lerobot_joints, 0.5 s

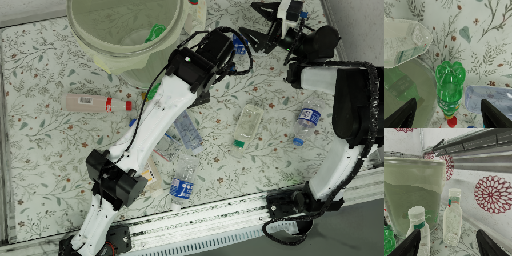R joints -9 128 62 80 -60 12, 502 -235 192, 60 79 14, 79 -61 4, 72. L joints -47 146 145 -79 -15 38, 390 -49 112, 31 5 -95, -95 -9 -31, 79. Camera 149 -9 771, 17 -3 -98, -20 -98 0
{"right_j1.pos": -9.1, "right_j2.pos": 127.8, "right_j3.pos": 62.4, "right_j4.pos": 79.7, "right_j5.pos": -60.3, "right_j6.pos": 11.6, "right_grip.pos": 77, "left_j1.pos": -47.0, "left_j2.pos": 145.6, "left_j3.pos": 144.6, "left_j4.pos": -79.2, "left_j5.pos": -14.5, "left_j6.pos": 38.3, "left_grip.pos": 84}

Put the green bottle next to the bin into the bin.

{"right_j1.pos": -9.1, "right_j2.pos": 127.8, "right_j3.pos": 62.4, "right_j4.pos": 79.7, "right_j5.pos": -60.2, "right_j6.pos": 11.7, "right_grip.pos": 77, "left_j1.pos": -46.5, "left_j2.pos": 148.2, "left_j3.pos": 146.1, "left_j4.pos": -80.8, "left_j5.pos": -14.3, "left_j6.pos": 39.5, "left_grip.pos": 85}
